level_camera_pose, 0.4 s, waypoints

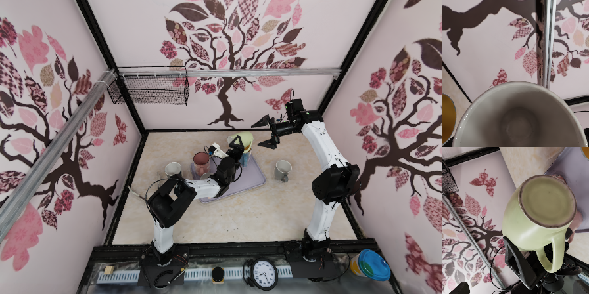R 162 571 550, -89 44 9, 38 85 -37, 92. L 74 636 561, 24 -10 97, 15 -98 -14, 81. Camera 877, 0 76 64, 100 0 0
R541643387411544509538585463092 L519659390524490597515402486081

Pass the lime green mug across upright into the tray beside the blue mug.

R543630352421560508557578474068 L535665393530521593561421498062
